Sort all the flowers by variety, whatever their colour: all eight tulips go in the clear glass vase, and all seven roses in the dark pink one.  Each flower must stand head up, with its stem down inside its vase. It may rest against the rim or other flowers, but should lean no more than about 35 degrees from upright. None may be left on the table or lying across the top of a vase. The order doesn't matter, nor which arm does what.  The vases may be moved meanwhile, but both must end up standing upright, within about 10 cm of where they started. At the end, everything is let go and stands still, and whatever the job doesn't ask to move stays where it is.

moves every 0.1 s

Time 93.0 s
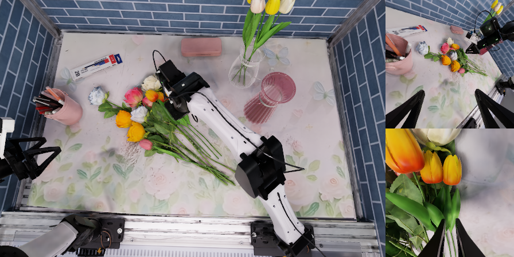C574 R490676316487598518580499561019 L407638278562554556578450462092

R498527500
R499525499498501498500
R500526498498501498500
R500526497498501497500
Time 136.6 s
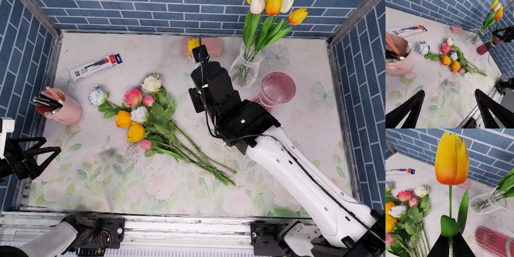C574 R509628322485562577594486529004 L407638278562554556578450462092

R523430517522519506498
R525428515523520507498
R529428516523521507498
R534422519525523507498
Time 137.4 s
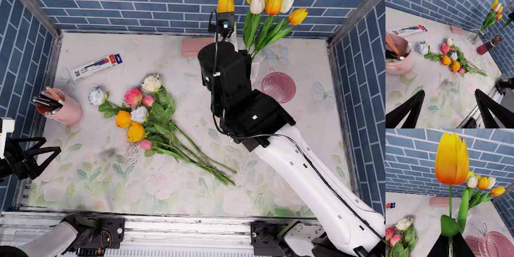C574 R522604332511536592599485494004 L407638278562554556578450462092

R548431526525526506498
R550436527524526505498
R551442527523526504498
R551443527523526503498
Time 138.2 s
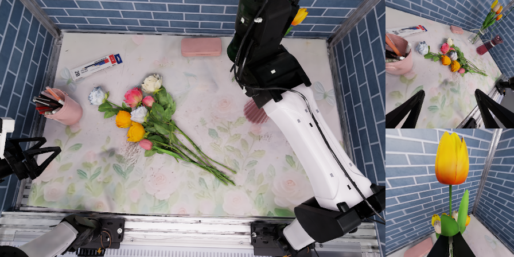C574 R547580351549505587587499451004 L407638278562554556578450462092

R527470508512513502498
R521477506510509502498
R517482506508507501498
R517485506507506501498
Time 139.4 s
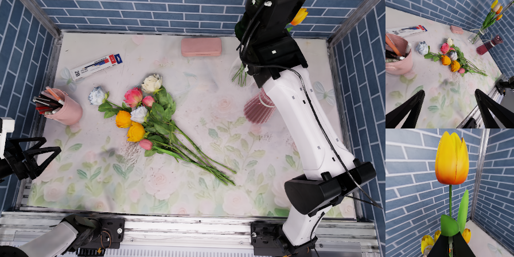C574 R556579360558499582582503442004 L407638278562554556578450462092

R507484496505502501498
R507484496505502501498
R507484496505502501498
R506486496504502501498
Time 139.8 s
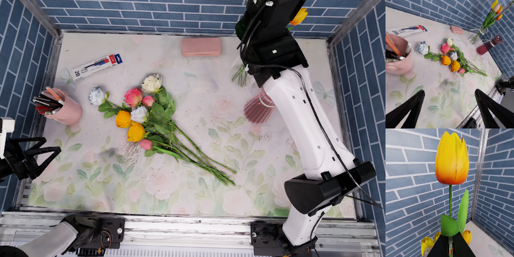C574 R556578360558497581581504442004 L407638278562554556578450462092

R505488496503502501498
R504492496
R502496498
R501500499
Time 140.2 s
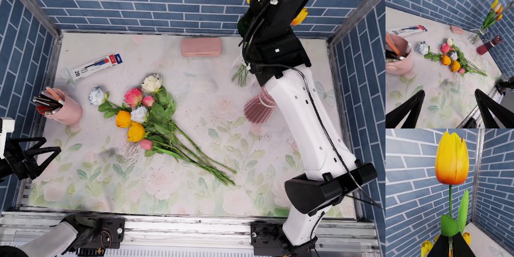C574 R557575359559496580580507441004 L407638278562554556578450462092

hold
hold
hold
R500513499
R499525499
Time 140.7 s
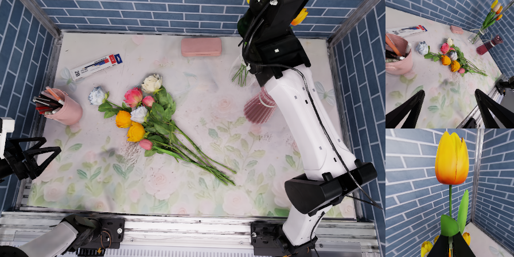C574 R557577359560496580580506441004 L407638278562554556578450462092

R498539499
R499539496
R500522493505500502498
R500514490507500504498
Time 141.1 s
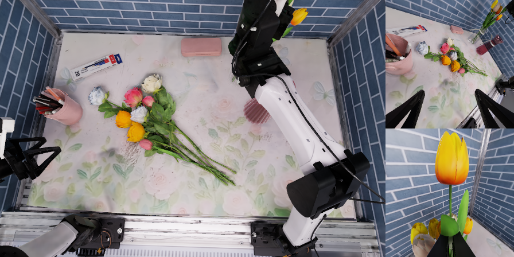C574 R556596361560500580580499440004 L407638278562554556578450462092

R498512488509500504498
R498509488508500504498
R497517489507500503498
R495521490506499503498
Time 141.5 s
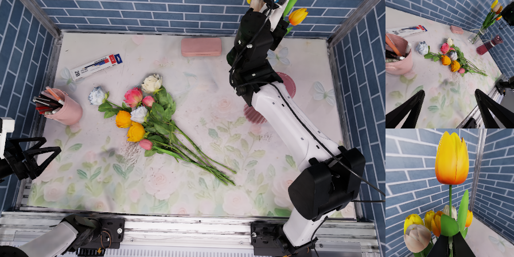C574 R557603360561498580580502439004 L407638278562554556578450462092

R494520490505499503498
R491522491505499503498
R490521492505499503498
R489526492504499502498
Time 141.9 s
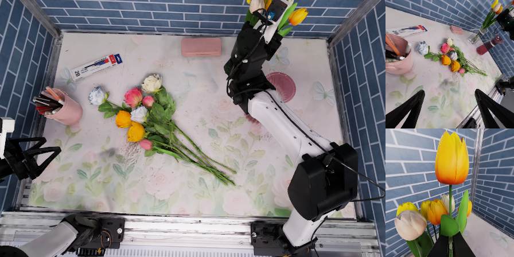C574 R557611358561496579579505439004 L407638278562554556578450462092

R490523495502498502498
R489524496
R489525498
R489529498
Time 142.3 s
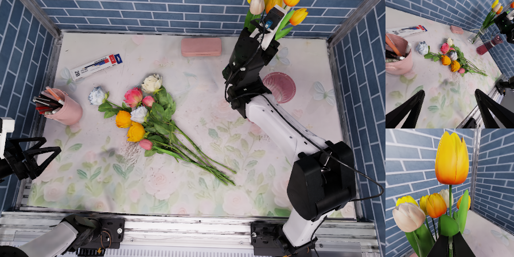C574 R556614356561495579579507439004 L407638278562554556578450462092

R488530499
R489528498
R489525498
R490523498
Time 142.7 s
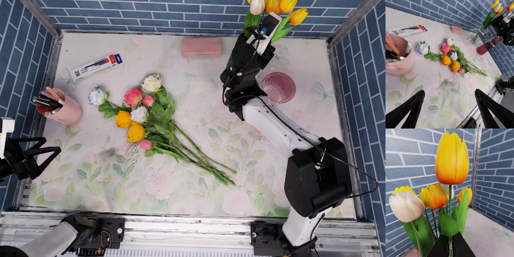C574 R556619356561495579579507439004 L407638278562554556578450462092

R490523498
R490523498
R490522498
R490520499
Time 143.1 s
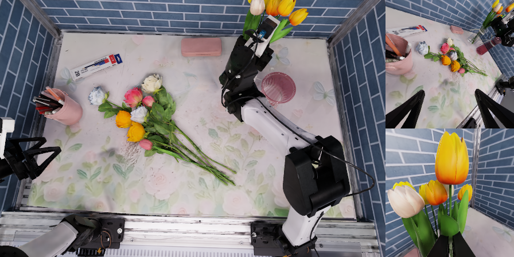C574 R555620356561495579579507439004 L407638278562554556578450462092

R491518499
R491517499
R491517499
R491517499
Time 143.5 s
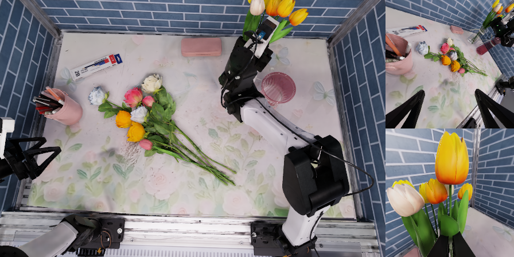C574 R555621356561495579579507439004 L407638278562554556578450462092

R492515499
R495509500
R498502500
hold
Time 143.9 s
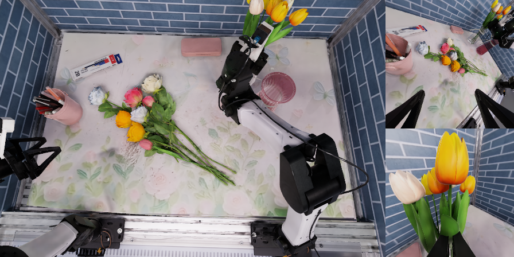C574 R553625356560496580580506440004 L407638278562554556578450462092

hold
hold
R500499500500500500526
R501500500500500500526
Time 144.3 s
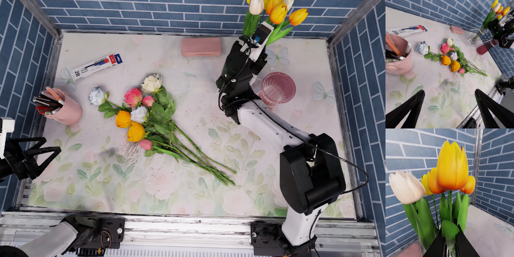C574 R553625356560496580580507440019 L407638278562554556578450462092

R492498487500500500518
R484496475
R477493464
R483482470
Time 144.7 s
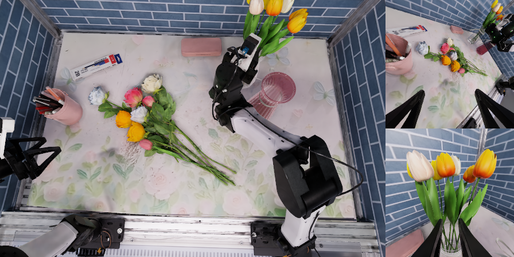C574 R546631350557499582582502443028 L407638278562554556578450462092

R488472468502500502500
R492471465500499501500
R490477459496497499500
R486484458491492497500
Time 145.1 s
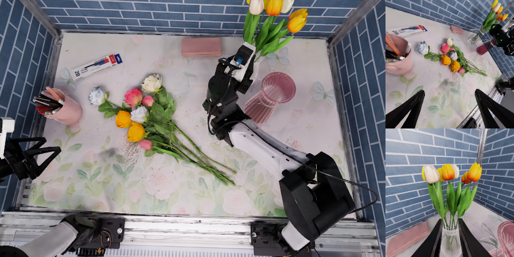C574 R540626340553500585585501447028 L407638278562554556578450462092

R483490459487488495500
R487496462483486494500
R488499466482484493500
R487502468480483492500
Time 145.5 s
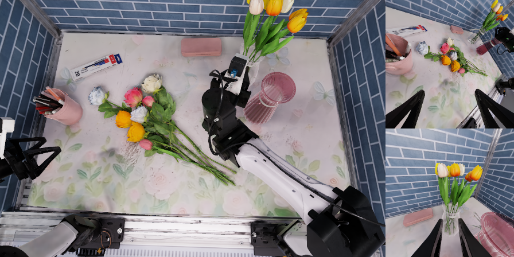C574 R534624328541510591591491460028 L407638278562554556578450462092

R487506467479482492500
R486508467479482491500
R487510466479481491500
R488510465478481491500
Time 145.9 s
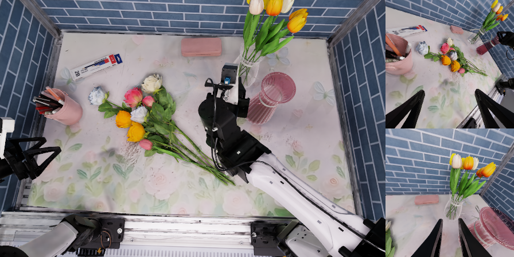C574 R528625320525525594596479480028 L407638278562554556578450462092

R488510465478481491500
R489509465479481491500
R488505465479481492500
R488501466480481493500
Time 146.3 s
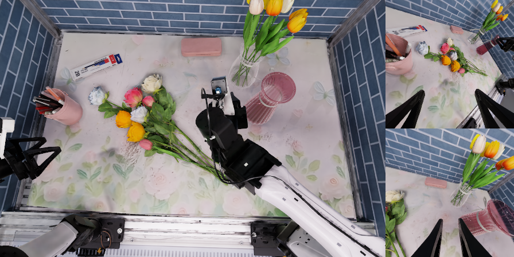C574 R523631310510544589595470504028 L407638278562554556578450462092

R487496466481481493500
R488495466482481493500
R489496466481480492500
R490497466481480492500
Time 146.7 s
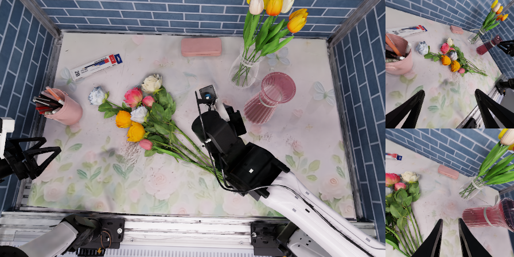C574 R518633301498560580591468527028 L407638278562554556578450462092

R490497465481479492500
R490498464481479492500
R491499464481479492500
R491501465481479492500
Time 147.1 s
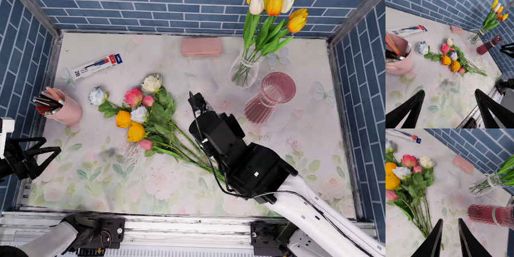C574 R514633292487574566582471549028 L407638278562554556578450462092

R491504465480479491500
R490507465480478490500
R491508465479478490500
R492507464479478491500
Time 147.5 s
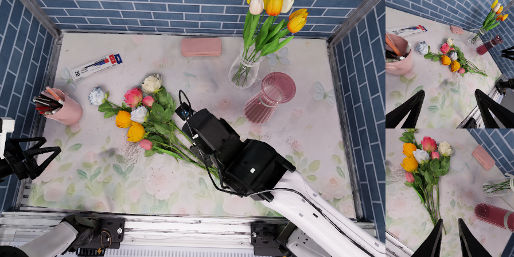C574 R509635284481586548570477568028 L407638278562554556578450462092

R492506464479478491500
R496503471485484493500
R497503472486484493500
R499501474487486494500
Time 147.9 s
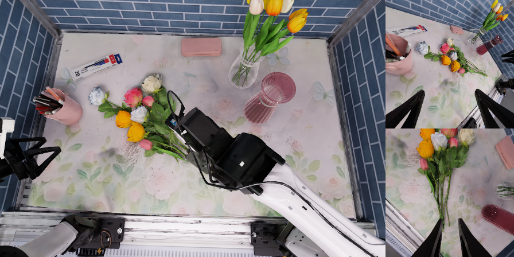C574 R506637277480593532557485580028 L407638278562554556578450462092

R498500476487486494500
R500499481490489496500
R501499482491490496500
R502498483492491496500
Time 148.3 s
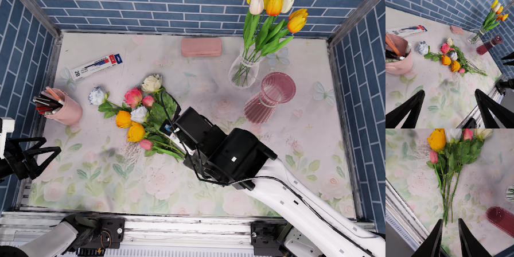C574 R505638273481596522550491586028 L407638278562554556578450462092

R500497484492491496500
R499498484492490496500
R500498484492491496500
R501498484492491496500
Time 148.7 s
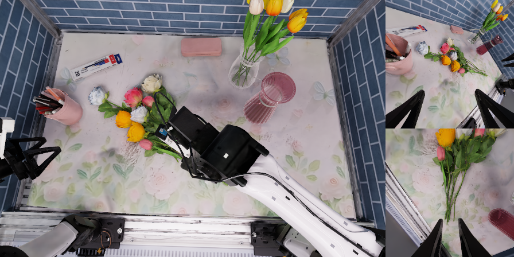C574 R503639271482597516545494589028 L407638278562554556578450462092

R503497487493493497500
R504496490495494498500
R504496492496496499500
R504495493497497499500
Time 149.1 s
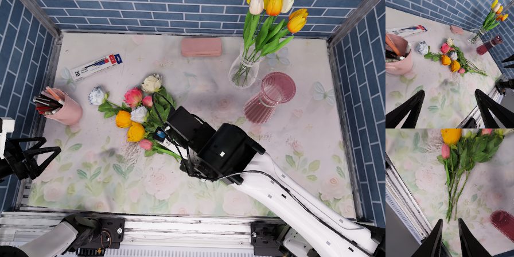C574 R502639269482598511541497591028 L407638278562554556578450462092

R504495494498497499500
R504495495498497499500
R504496496
R503497497
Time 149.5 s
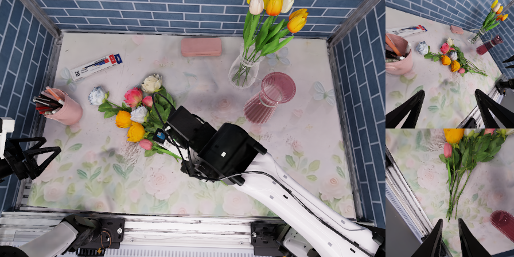C574 R503638268482598510539498592028 L407638278562554556578450462092

R502499498
hold
hold
hold
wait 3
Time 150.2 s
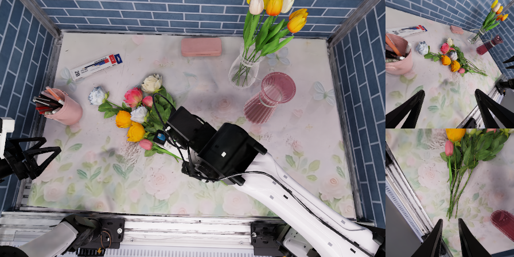C574 R503638267483598508538499592028 L407638278562554556578450462092

R490510504500501500488
R480520508500501500488
R473530511500501500493
R466537512
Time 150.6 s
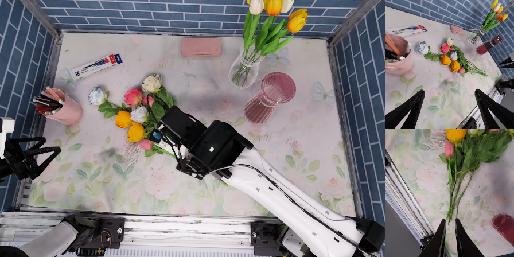C574 R499643269484598507538499593017 L407638278562554556578450462092

R465537512
R466534513
R466534514
R464533514502502502500
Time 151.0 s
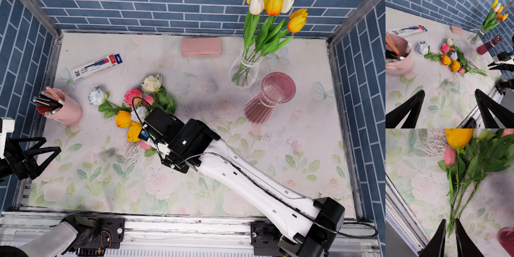C574 R490655273484598507537500593017 L407638278562554556578450462092

R465532514502502502500
R466534513502502502500
R467535513502502501500
R469535512
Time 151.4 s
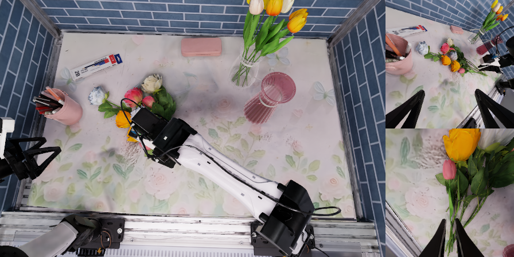C574 R481665277483598507538500593017 L407638278562554556578450462092

R476537509
R483536506
R489533504
R494527502
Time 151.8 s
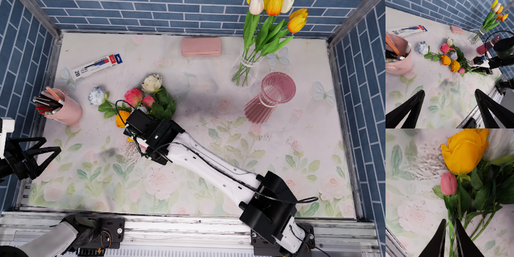C574 R475672280481598508538499593017 L407638278562554556578450462092

R497528500
R499528499
R500527499
R501527498
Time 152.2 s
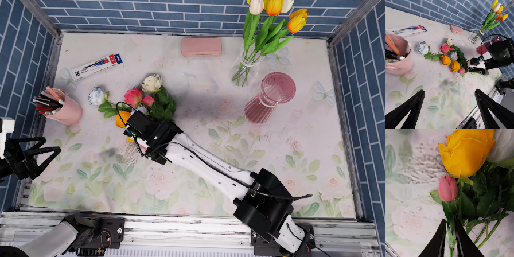C574 R474676280480598509538499593017 L407638278562554556578450462092

R501526498
R501523497
R502523497
R502523496500501497500
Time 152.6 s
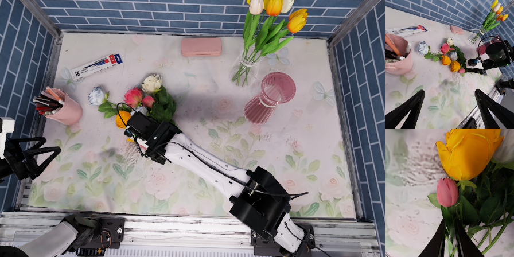C574 R473679281480597509538499593017 L407638278562554556578450462092

R501523496500501497500
R499522497499501497500
R500520497499501497500
R501517497499501497500
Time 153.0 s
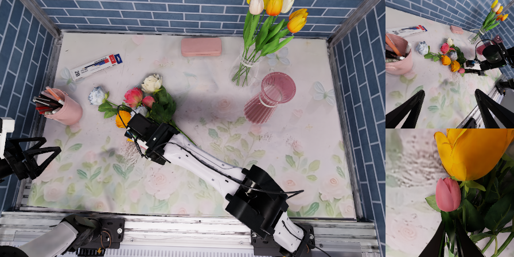C574 R473682280481598509538499593017 L407638278562554556578450462092

R500512498
R500510498
R500510498
R500509498
R501509498
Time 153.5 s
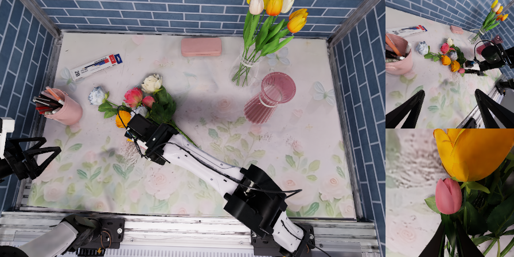C574 R472683280481598508538499593017 L407638278562554556578450462092

R501508498
R502505499
R502503499
R503502499
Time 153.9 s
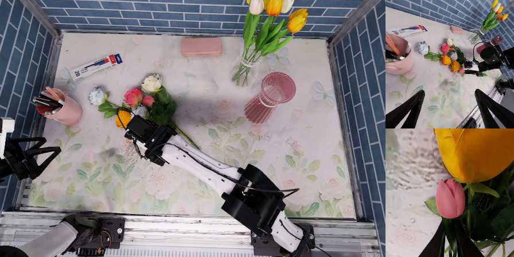C574 R472684280481598508538500592017 L407638278562554556578450462092

R503502500
R502501500
hold
hold
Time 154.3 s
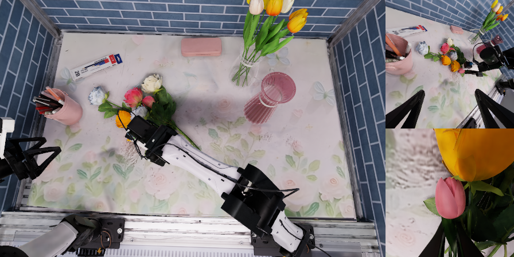C574 R473685280482598508538500592017 L407638278562554556578450462092

R501499500500500500484
R500499501500500500484
R500482500502500505500
R501464499504500510500
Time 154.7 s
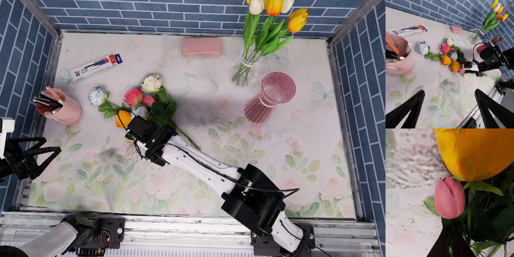C574 R473685279482598508539499592004 L407638278562554556578450462092

R502441497506500517500
R500418497509500524500
R492425502509500523497
R491422500509500526497
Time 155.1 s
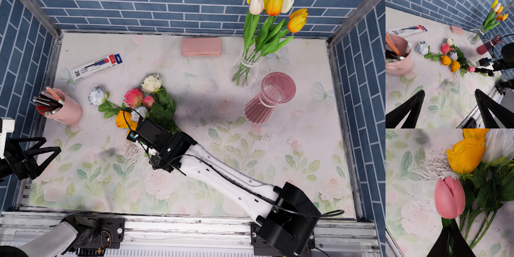C574 R475668277468594515538498592004 L407638278562554556578450462092

R496426496508500526497
R507425493508501525497
R509413496511503528497
R502428503510503523497
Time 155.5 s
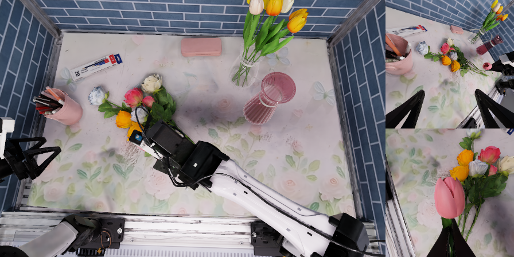C574 R478650274451584523540498592004 L407638278562554556578450462092

R505437514511509519497
R510447523512514514497
R518448530514520512497
R524441534517523512497
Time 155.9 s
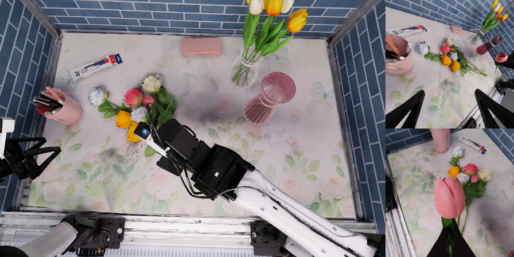C574 R481638278447577536550493586004 L407638278562554556578450462092

R526435537519525513497
R527436538519525512497
R528437539519526512497
R528434539520526512497
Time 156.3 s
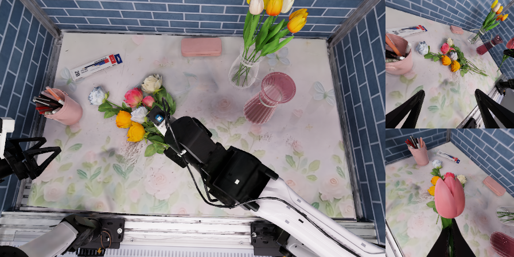C574 R489627286455568557567484572004 L407638278562554556578450462092

R529428541521526513497
R522435532518520513497
R524433532519520514497
R528433533519521514497
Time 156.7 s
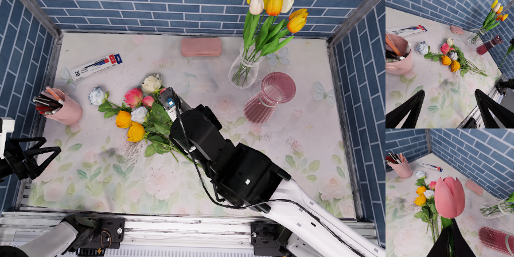C574 R495618295465559573580478556004 L407638278562554556578450462092

R533427538521524514497
R527434530518519513497
R529434531519520513497
R533436533519521513497
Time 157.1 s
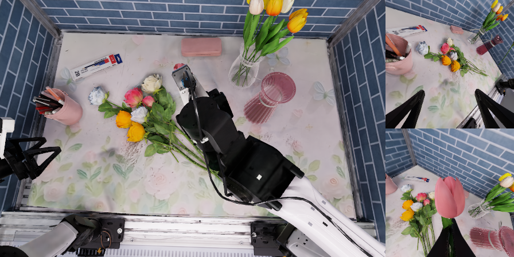C574 R502607304476547585589476538004 L407638278562554556578450462092

R540433541521524513497
R532442533518519512497
R531445534518519511497
R534448537518520510497
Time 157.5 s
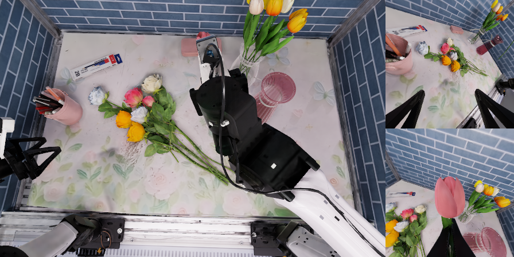C574 R512595314490534593596477518004 L407638278562554556578450462092

R541442546520523510497
R544443545520522510497
R541445539519519509497
R536448533518517508497
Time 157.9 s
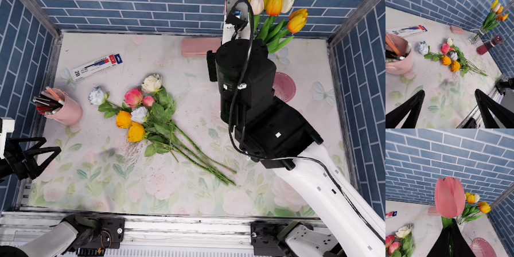C574 R523586328508522597598481496004 L407638278562554556578450462092

R527456523515512507497
R527457522515512507497
R530458523514513506497
R534454529516515507497
